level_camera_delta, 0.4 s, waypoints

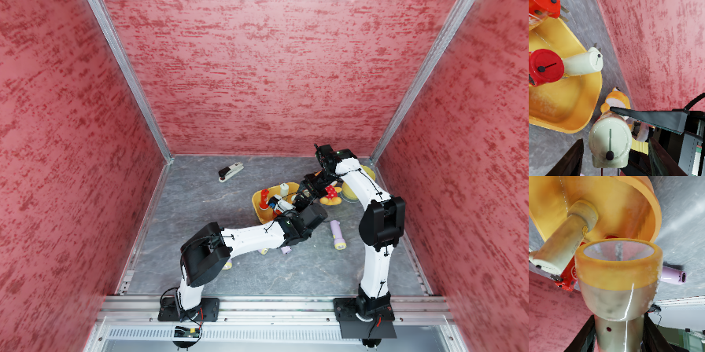R 165 737 485, -55 83 -10, 52 25 -82, 36. L 145 713 452, 13 41 90, 33 -88 35, 54. Camera 901, 1 78 63, 100 -2 0

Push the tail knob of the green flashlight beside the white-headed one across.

R500501499501501499464 L493501498500498503501
